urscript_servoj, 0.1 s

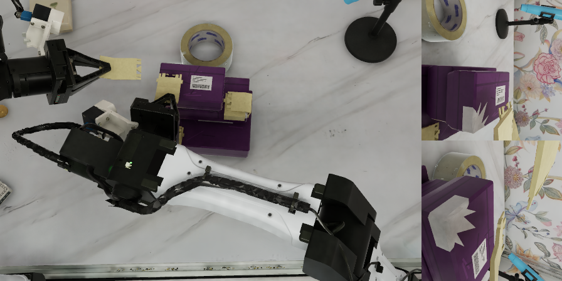R joints 68 124 114 -65 63 -19, 314 64 199, 87 -23 -44, 44 -6 89, 2. L joints 2 89 67 -30 61 -31, 367 172 214, 33 -86 -39, -3 -42 91, 2. Camera -1 5 851, 35 -1 -94, -2 -100 0
servoj([1.1894, 2.1708, 1.9923, -1.1407, 1.0984, -0.3262]) # right
rq_move(251) # right
servoj([0.0395, 1.5505, 1.1650, -0.5292, 1.0712, -0.5479]) # left
rq_move(251) # left

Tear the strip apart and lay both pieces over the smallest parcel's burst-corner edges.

servoj([1.1936, 2.2174, 2.0234, -1.1904, 1.1582, -0.2613]) # right
rq_move(255) # right
rq_move(255) # left
